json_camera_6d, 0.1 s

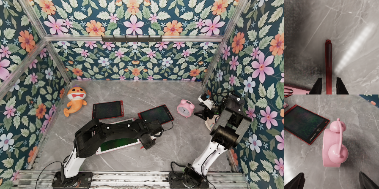R 361 95 913, -62 5 79, 60 -62 51, 81. L 36 298 885, 16 55 82, 51 67 -54, 23. Camera 898, 0 -63 -78
{"right": {"position": [0.361, 0.095, 0.913], "rotation": [-0.515, -0.782, -0.351, 0.597, -0.621, 0.508], "gripper": 0.081}, "left": {"position": [0.036, 0.298, 0.885], "rotation": [0.844, -0.507, 0.173, 0.511, 0.665, -0.544], "gripper": 0.023}}

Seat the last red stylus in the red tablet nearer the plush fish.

{"right": {"position": [0.360, 0.095, 0.913], "rotation": [-0.514, -0.783, -0.350, 0.597, -0.620, 0.509], "gripper": 0.081}, "left": {"position": [0.034, 0.308, 0.895], "rotation": [0.848, -0.492, 0.197, 0.512, 0.669, -0.539], "gripper": 0.024}}
